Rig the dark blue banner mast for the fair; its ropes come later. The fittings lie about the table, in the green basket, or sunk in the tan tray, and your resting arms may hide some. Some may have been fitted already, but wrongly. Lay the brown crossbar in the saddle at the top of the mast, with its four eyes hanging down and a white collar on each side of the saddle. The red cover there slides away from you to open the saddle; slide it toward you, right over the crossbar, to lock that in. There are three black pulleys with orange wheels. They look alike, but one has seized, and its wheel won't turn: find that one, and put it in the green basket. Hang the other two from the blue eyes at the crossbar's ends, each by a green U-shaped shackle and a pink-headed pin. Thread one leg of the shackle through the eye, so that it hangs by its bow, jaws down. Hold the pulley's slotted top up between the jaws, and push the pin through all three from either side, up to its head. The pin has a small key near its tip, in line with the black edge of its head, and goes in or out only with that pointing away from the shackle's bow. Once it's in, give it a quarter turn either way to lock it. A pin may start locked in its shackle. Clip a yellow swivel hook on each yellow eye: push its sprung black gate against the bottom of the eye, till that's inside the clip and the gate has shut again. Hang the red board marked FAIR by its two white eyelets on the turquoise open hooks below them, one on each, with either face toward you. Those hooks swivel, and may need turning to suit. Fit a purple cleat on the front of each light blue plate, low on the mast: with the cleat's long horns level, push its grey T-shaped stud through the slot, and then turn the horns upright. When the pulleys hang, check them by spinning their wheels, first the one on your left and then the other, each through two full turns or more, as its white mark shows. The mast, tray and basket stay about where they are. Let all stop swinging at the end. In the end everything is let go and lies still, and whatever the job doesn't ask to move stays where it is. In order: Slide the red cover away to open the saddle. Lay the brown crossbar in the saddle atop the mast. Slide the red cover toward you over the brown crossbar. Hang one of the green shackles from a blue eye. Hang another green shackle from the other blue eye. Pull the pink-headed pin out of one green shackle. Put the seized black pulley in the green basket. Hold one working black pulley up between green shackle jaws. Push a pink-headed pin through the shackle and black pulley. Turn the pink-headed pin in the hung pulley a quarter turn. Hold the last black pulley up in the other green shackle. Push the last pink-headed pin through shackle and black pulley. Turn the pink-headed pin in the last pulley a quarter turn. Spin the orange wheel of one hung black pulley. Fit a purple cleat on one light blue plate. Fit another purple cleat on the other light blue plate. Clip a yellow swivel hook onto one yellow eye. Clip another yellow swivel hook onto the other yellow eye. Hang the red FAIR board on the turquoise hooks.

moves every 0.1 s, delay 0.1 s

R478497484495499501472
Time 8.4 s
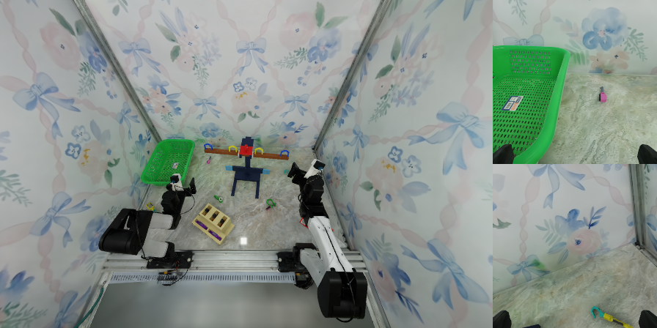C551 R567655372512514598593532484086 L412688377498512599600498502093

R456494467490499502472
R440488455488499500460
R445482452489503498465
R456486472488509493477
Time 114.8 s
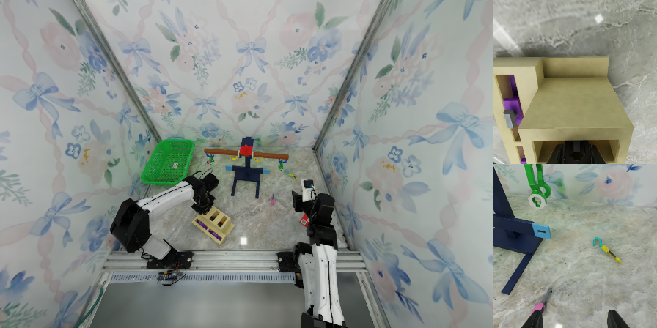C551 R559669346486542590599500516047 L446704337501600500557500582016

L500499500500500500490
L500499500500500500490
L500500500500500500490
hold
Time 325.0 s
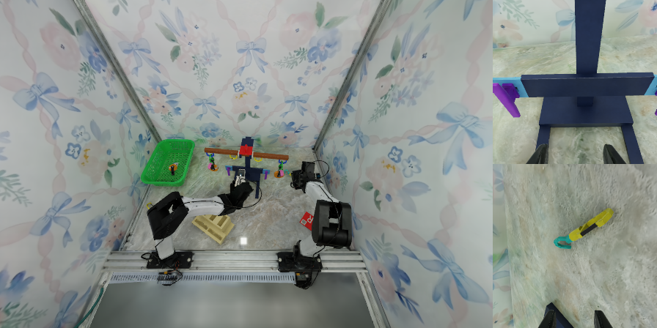C551 R570701392498576565497564424028 L483686373511538592599502488043

R507538532484546528500 L435495477494502503500
R505534520486538522500 L435496476494503503500
R503531509487530517500 L436496476494503504500
R500524496489519510500 L436497476494504504500
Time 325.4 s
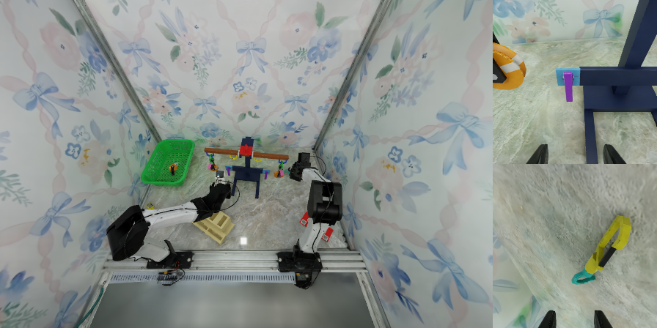C551 R572707402502581559460554427028 L463680366512539591599499488043

R499519491491511505500 L436498476494504505500
R497517489492506502500 L437500475494505506500
R497516489492503501500 L438502474493506506500
R497516490492502500500 L439503473493507507500
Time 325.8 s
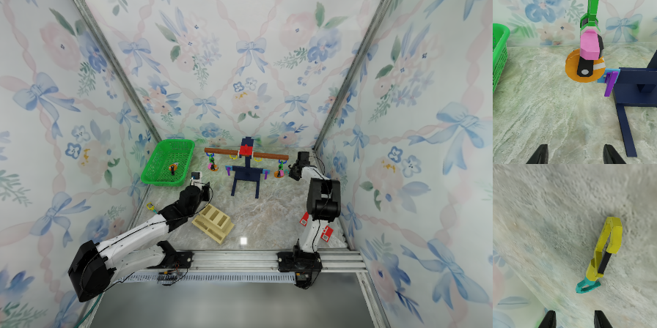C551 R573708403502582557450551430028 L439672359511537592599496489043

R496515490493501499500 L441505472492508507500
R497514491494500499500 L447508473491509507500
R498511493495500499500 L453512474490512506500
R500507495497500500500 L472514480490514504500
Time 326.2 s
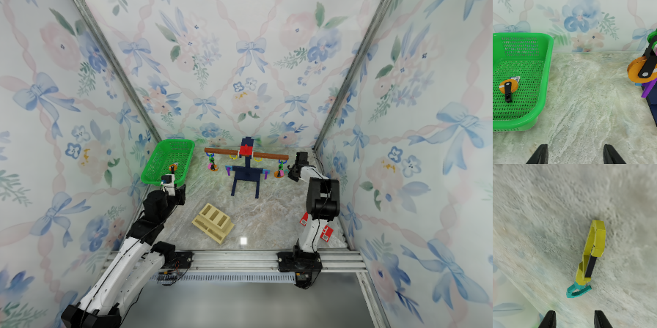C551 R572710401503585553450548428028 L412667351504535593600500496043

R501504497 L489511485492516502500
L511503492496518500500
L514496497498514500500
L513494501500510500500
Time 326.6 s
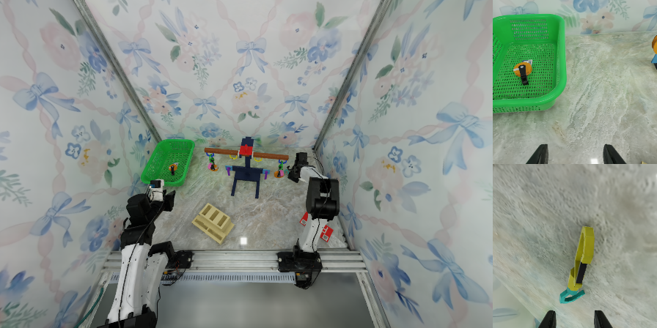C551 R572711400503585552450546427028 L407671347511542590599500488043

L509493502500507500500
L505494503500505500500
L504494503500503500500
L502495504
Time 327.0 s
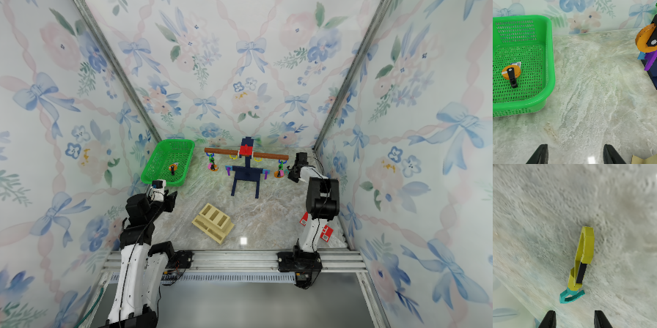C551 R572711400503585552450546427028 L409670346516542590599500483043

L500499503
L500500502
hold
hold
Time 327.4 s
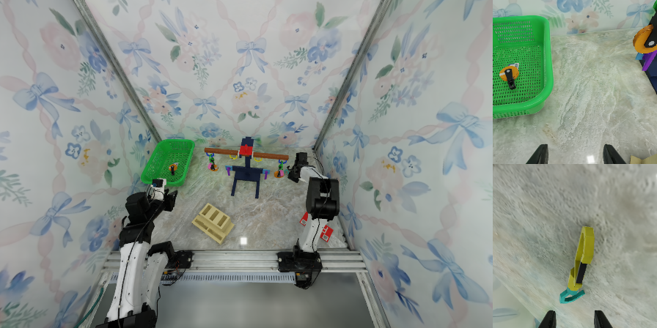C551 R572711400503585552450546427028 L409670347516543589598500482043

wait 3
R501508504501500502500
R504516509502500503500
R503522513502499503500
R503525514502500503500
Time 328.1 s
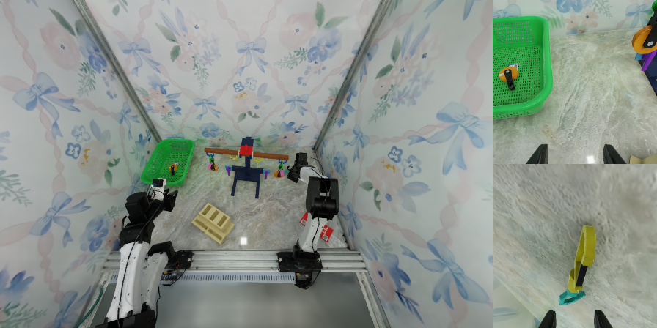C551 R572716402501585552449545427028 L410669347516543589598500482043

R502519513
R500510513503499501500
R500503511503499501500
R500499509
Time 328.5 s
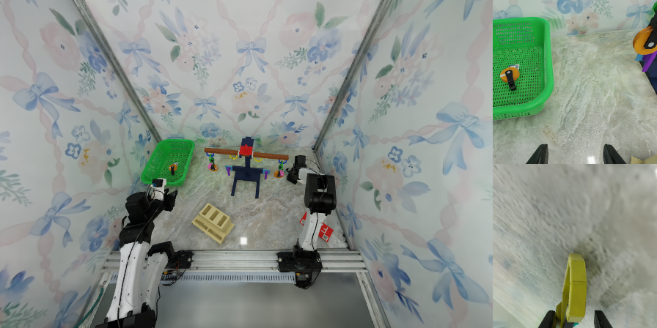C551 R571721404500585552449545426028 L409669347516542589598500483043

R501497507
R501496507
R501497506
R501497506
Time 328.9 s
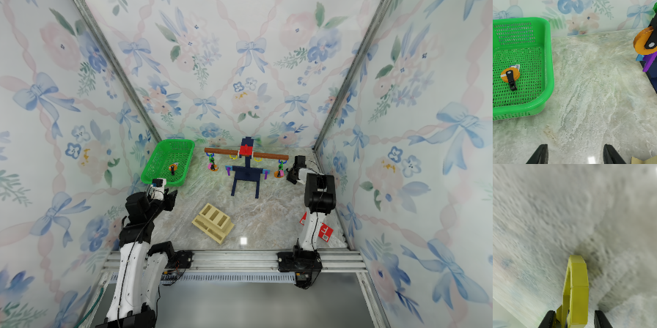C551 R571721404499585553449545426028 L409669347516542589598500483043

R502497505
R502497504
R502498502
hold
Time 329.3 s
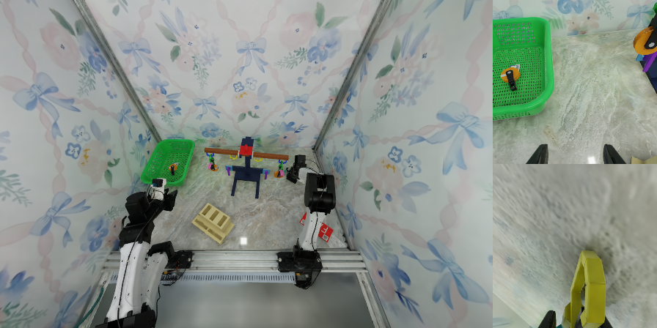C551 R571720406499584554450546427028 L409669347516542589598500483043

hold
R500501499500501500477
R500501499500500500477
R500501499500500500489
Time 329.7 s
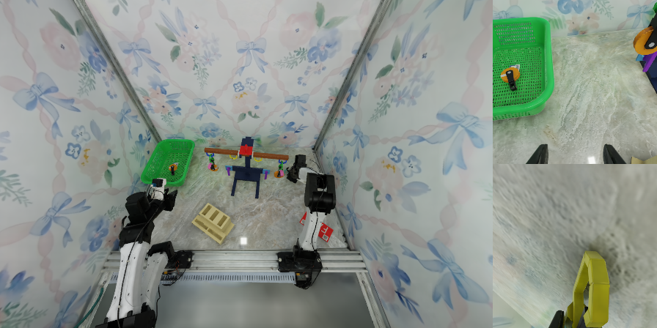C551 R572720406499584554450546427012 L409669347516542589598500483043

R500501499499500500494
R500501499499500500494
R500501499499500500494
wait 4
R500487498 L526499498505512499500
R499474498 L552498496509523498500
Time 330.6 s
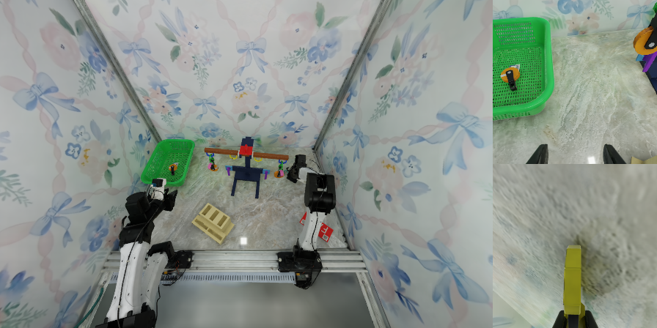C551 R572720405499585553450545426012 L413668347521540589597501477043

R494464486503497498490 L572498494513532497500
R489456475508493497490 L577503494512535496500
R479455453515486493490 L575501495513534495493
R471457442520481491490 L575496495515534494493
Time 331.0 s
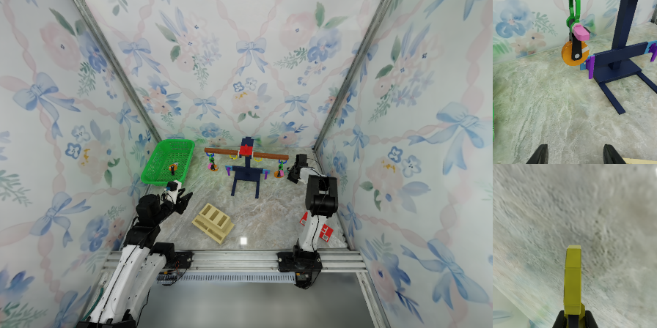C551 R570713397499584554453547425012 L435668345551530580584502446041

R466461438524478489490 L575494495516535492491
R462461442527475489490 L575492495516535492495
R458456451529475488490 L575489494517536491493
R456452455530476488490 L577485491519537490495
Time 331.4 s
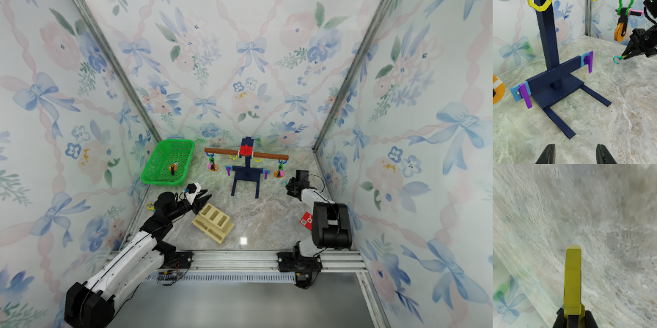C551 R558705371491572569478566428012 L463671344582520554554503416029

R446447464530477489490 L573482489520536488500
R442446468529479490490 L570477488521536487500
R440447471528481493490 L553467489522529487500
R443450470527484495490 L538467490520522488500
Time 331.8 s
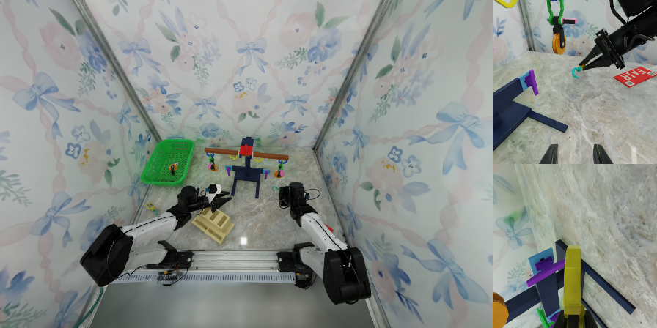C551 R539691361477554581500583444012 L483672343595511528527507404028

R445452469525487499490 L518475489515513491500
R447451469525489503490 L508487491509508495500
R450451471523491507490 L502495494505504498500
R453451472522493510490 L500500496503503500500
